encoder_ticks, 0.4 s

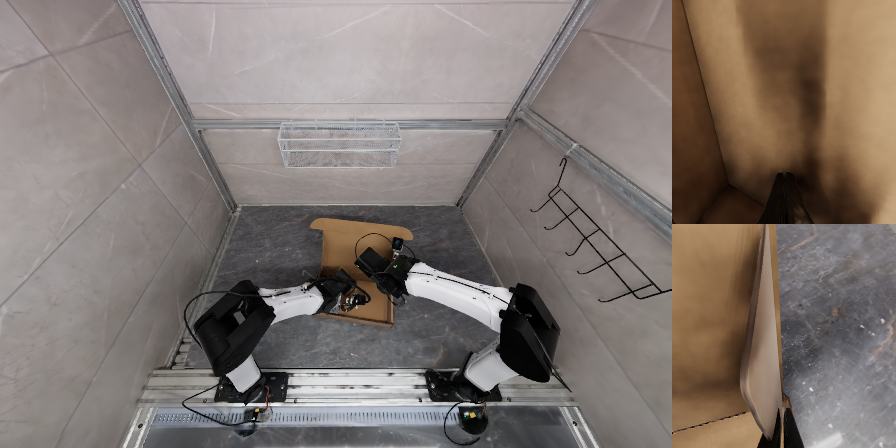R joints 47 96 68 -48 42 61, 315 -131 127, 60 -32 -73, -37 -92 10, 4. L joints -48 99 49 -19 -18 53, 275 75 15, 45 -6 -89, -88 12 -45, 0. Camera -51 66 801, 65 -1 -76, 0 -100 0
2585,3143,2818,1505,2522,2744,4,1506,3176,2606,1833,1848,2656,0

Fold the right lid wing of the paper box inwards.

2585,3145,2817,1501,2522,2743,4,1507,3189,2586,1812,1888,2660,0
